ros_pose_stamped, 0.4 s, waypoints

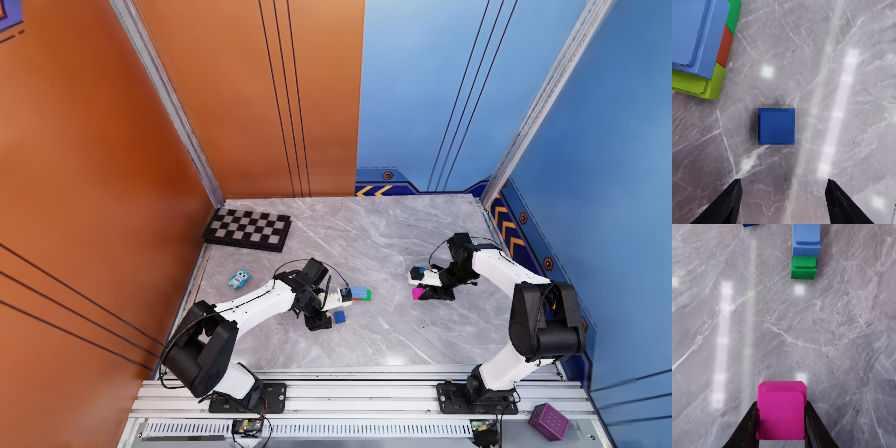R 275 -197 80, -2 57 -82, 100 1 -1, 31. L 210 100 54, 4 -38 -93, -97 -23 6, 62. Camera -121 59 900, 64 1 -77, 1 -100 -1
right_pose: {position: {x: 0.2755, y: -0.1973, z: 0.0804}, orientation: {x: -0.673, y: -0.677, z: -0.205, w: 0.216}}
right_gripper: {position: 0.0310}
left_pose: {position: {x: 0.2101, y: 0.1005, z: 0.0541}, orientation: {x: 0.772, y: -0.605, z: 0.133, w: 0.141}}
left_gripper: {position: 0.0617}

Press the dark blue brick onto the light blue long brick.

right_pose: {position: {x: 0.2752, y: -0.1974, z: 0.0803}, orientation: {x: -0.674, y: -0.677, z: -0.204, w: 0.216}}
right_gripper: {position: 0.0194}
left_pose: {position: {x: 0.2197, y: 0.0841, z: 0.0546}, orientation: {x: 0.763, y: -0.606, z: 0.172, w: 0.148}}
left_gripper: {position: 0.0623}
